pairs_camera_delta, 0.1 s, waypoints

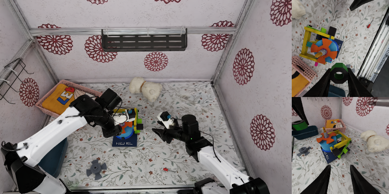R 57 144 815, -77 -15 62, 55 -64 53, 44. L -129 147 751, 26 49 83, 34 76 -55, 36. Camera 900, 0 -65 -76

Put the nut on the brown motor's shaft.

R: position x=+0 y=+0 z=+0 rotation rx=+0.2 ry=+0.3 rz=+0.4 grip=+1 | L: position x=-10 y=-29 z=+12 rotation rx=-1.2 ry=+2.4 rz=+3.0 grip=-12
